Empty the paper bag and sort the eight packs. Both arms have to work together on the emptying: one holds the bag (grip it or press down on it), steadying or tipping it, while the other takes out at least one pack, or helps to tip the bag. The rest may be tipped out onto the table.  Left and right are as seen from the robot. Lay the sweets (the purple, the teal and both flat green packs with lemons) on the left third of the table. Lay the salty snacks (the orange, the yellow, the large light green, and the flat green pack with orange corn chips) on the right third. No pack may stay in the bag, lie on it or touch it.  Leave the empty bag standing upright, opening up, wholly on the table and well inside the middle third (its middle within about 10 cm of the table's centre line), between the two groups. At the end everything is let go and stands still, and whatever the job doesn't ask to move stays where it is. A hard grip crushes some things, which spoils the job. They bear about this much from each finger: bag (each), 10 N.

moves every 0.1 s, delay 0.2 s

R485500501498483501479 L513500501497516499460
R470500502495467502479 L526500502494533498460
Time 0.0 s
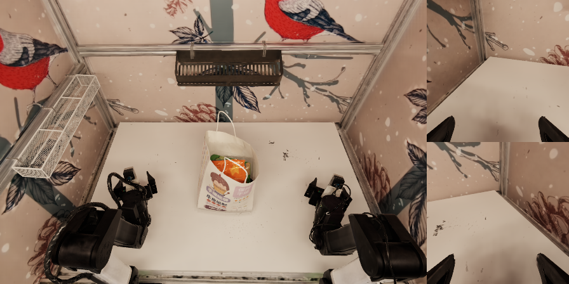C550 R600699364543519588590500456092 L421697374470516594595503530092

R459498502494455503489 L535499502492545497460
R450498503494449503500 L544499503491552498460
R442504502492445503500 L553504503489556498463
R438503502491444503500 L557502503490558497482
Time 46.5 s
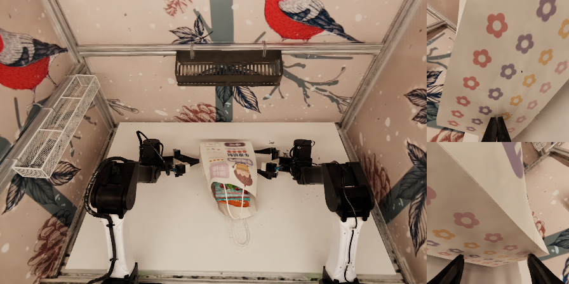C550 R534703391406518529508428569071 L480703393597518519499575434003

R458466470513480507500 L540494475504515497500
R458466470513480507500 L540494475504515497500
R458466470513480506500 L540494474504515497500
R458466470513480506500 L540494475504515497500
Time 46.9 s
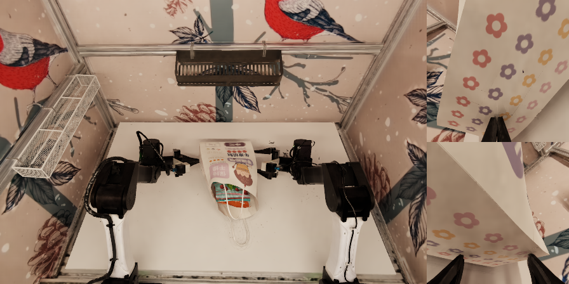C550 R534703391406517529508428569071 L480702393597518519499576435003

R458466470513480506500 L540494475504515497500
R458466470513480506500 L540494474504515497500
R458460470517480507500 L540487475507515496500
R458453471521480507500 L540481476511515496500
R459440471527481507500 L540468477517516496500
R459442470526481506500 L539470476516516496500
R459445470524480506500 L539473475513515497500
R459438470527480506500 L539465476516515497500
R459444470523480506500 L539470476513515497500
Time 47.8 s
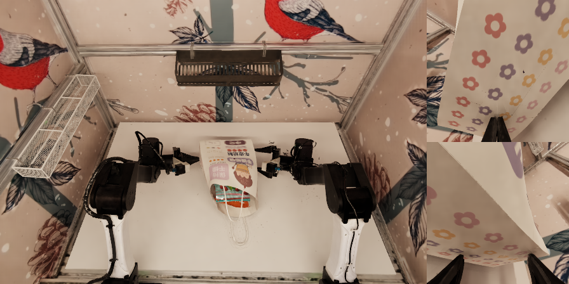C550 R534700391406516531508423564071 L480699394597516520499580441003

R459448469521480506500 L540473476512515497500
R459440469525481506500 L540465477516515497500
R459445469523481505500 L540469477514515497500
R459447469522481505500 L540471476512515497500
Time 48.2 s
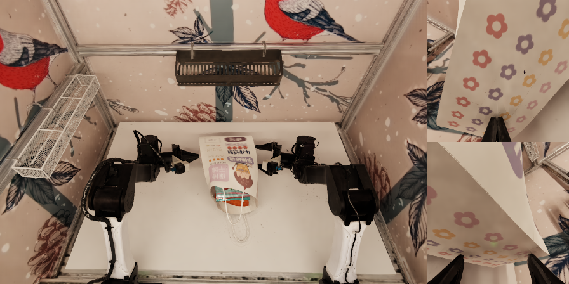C550 R534696392406514532508418557071 L480695394597515520499584446003

R459439469526481505500 L540463477516515497500
R458444469523481505500 L540467477514515497500
R458447468522481505500 L541470477513515497500
R458440469526481505500 L541462478517515497500
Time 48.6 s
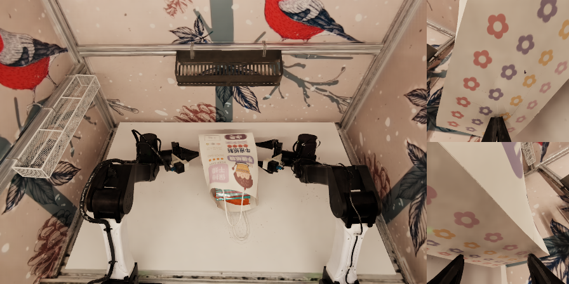C550 R534692392406512533507415551071 L480692394597513521499588452003

R458444469524481505500 L541466478516515497500
R458447468523481505500 L541469478514515498500
R459451468520481504500 L541473477512515498500
R459443468525481504500 L541464478516515498500
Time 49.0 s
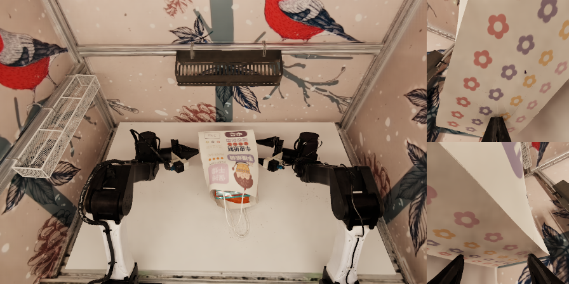C550 R534688392406510534507411545071 L480688395597511521499591458003

R459445467523481504500 L540466478515515498500
R459447467522481504500 L540468477514515498500
R460441464526481504500 L540462474518515498500
R460446464524481504500 L540466474516515498500
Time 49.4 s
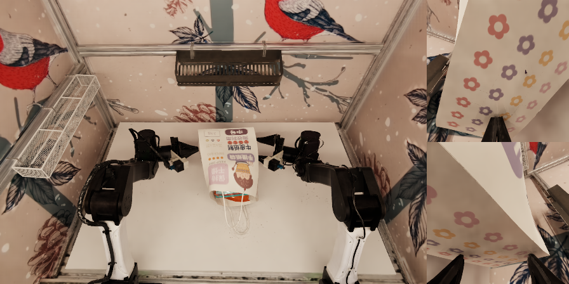C550 R535685392407509535506409540071 L480685395597510521498593463003

R460449464523481503500 L540469474514515498500
R460444461526481503500 L540464472518515498500
R460449461524481503500 L541468472516515498500
R460453462522481503500 L541471473514515498500
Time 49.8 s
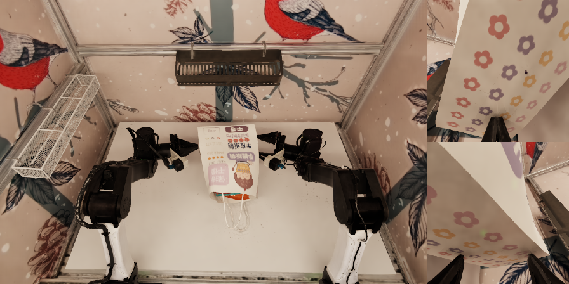C550 R535681392407507535506406533071 L480681395597509522498595470003

R461449459525482503500 L541467471517515498500
R460454460523482503500 L541471471515515498500
R461447457528482502500 L541464469520515498500
R461451459526482502500 L541467470518514498500
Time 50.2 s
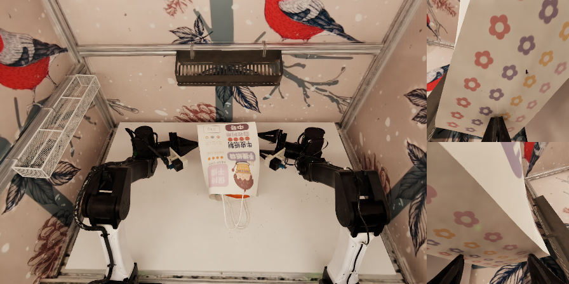C550 R535677392407505536505404526071 L480677395597507521498597477003

R462449455529482502500 L540465467521514498500
R462456457525482502500 L540471468517514499500
R463455454528482501500 L539469465520514499500
R464454450530482500500 L538468461523514499500
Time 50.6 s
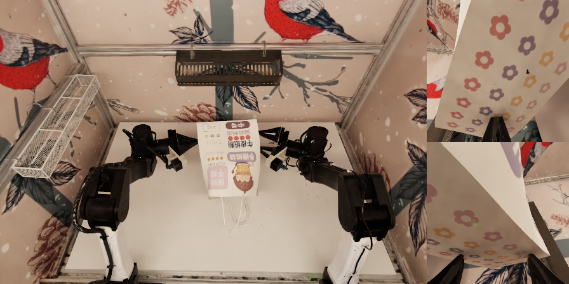C550 R535671390407501536504401515071 L481672394598504521499599488003

R464459452527482500500 L538472462520514499500
R464458449529482500500 L538471460522514499500
R465461448531482500500 L537472459524514499500
R466462444533482499500 L536473455527515499500
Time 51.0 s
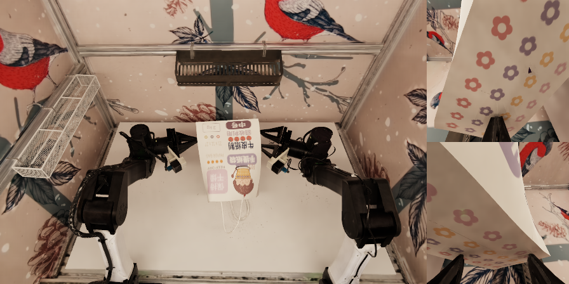C550 R535666387407498536502400501071 L481667392598501520498600501003

R466464446532482499500 L536474456526514499500
R466466449530482498500 L536476458524514500500
R467469452527482498500 L535479460521514500500
R467474454523482499500 L535484463517514500500
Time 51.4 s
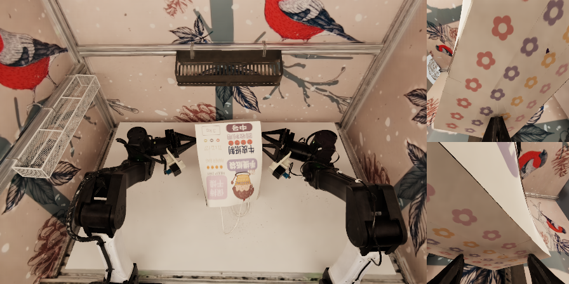C550 R535662382407495535499401484071 L481663388598498518499598518003

R469480455520483499500 L534489463515514500500
R470481456521483499500 L533489464515513500500
R470482456520484498500 L533490464514513500500
R470482460518484498500 L533491466512512500500
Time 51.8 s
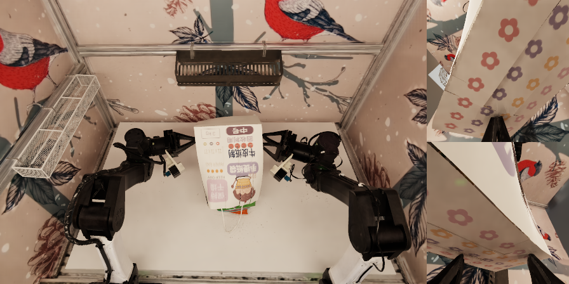C550 R535659378406493533498404472071 L481660385599496516499595531003

R470483463516484498500 L533492469509512500500
R471484466514484499500 L533493471507512500500
R471485467513485499500 L533493473506512500500
R471485467513485499500 L533493473506511500500
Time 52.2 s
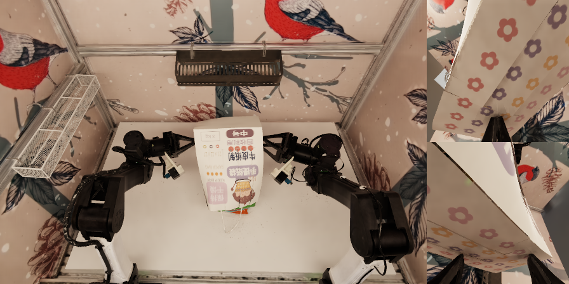C550 R535658376406492532497406467071 L481659383599495515499593537003

R471485468512485499500 L533494473505511500500
R471485468512485499500 L533494473505511500500
R471485468512485499500 L533494473504511500500
R471485468512486499500 L533494473504511500500
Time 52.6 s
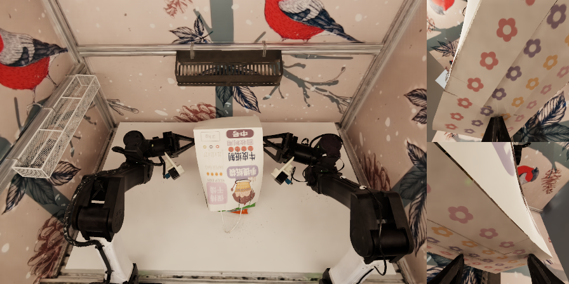C550 R535658376405492531497406466071 L481659383599495515499592538003

R471485469512486499500 L533494473504511500500
R472485469512486499500 L533494474504511500500
R471486469511486499500 L533494474503511500500
R471486469511486499500 L533494474503511500500
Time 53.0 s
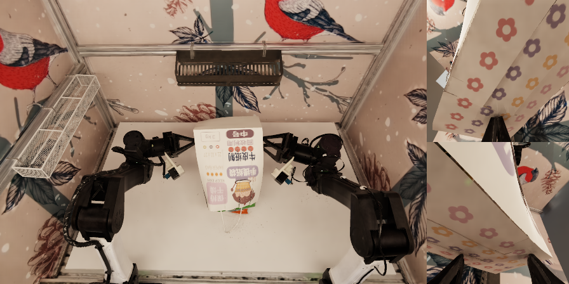C550 R535658376405492531497406466071 L481659383599495515499592539003

R473483470511486500500 L531491475503511500500
R475481470510486500500 L529487476502510500500
R476473469511486500500 L529478475503510500500
R476465468511486500500 L529470474503510499500
R477458468511486500500 L529462474504510499500
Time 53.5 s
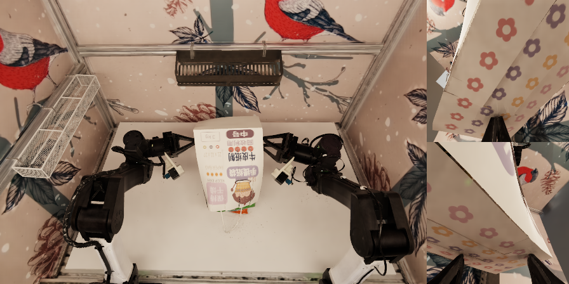C550 R535658375405492531497406465071 L481658383599496514498592539003

R477454470510487500500 L528457476504509499500
R478451472510488500500 L528454477503509499500
R478453473507488500500 L528455478501509499500
R478455474505489500500 L528459479500508499500
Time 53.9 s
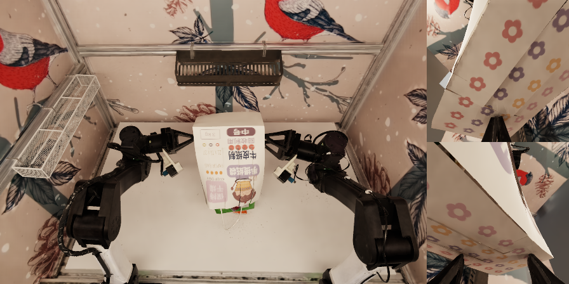C550 R535650373404491528497408460071 L481650380599495513499591542003

R479457475504489500500 L527462480498508499500
R479458475503490499500 L527464480497508499500
R479458476502490499500 L527464480497508500500
R479458477501491499500 L527463480495508500500
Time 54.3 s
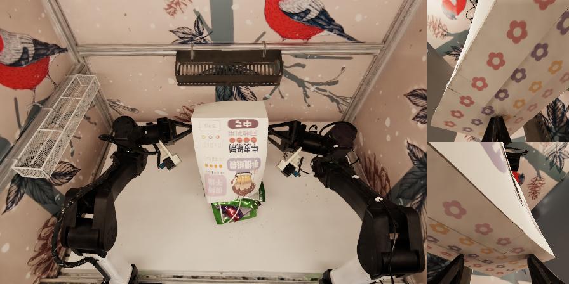C550 R535638371404489526498410456071 L481637379599494512500588547003

R479458477500491499500 L527462480494508500500
R479459477499491499500 L527462480494507500500
R479460477498491499500 L526463480493507500500
R479461478498491500500 L526464480492507500500
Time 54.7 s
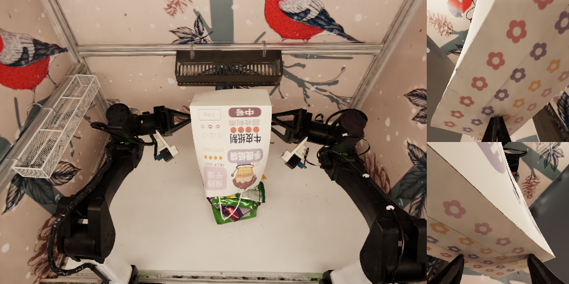C550 R536625369404489526498410456071 L481624377599494512500588547003

R479463478497492500500 L526465480492507499500
R479466479497492500500 L526468481492507499500
R479468479496492500500 L526470481492507499500
R479473480497492500500 L526475482493507499500
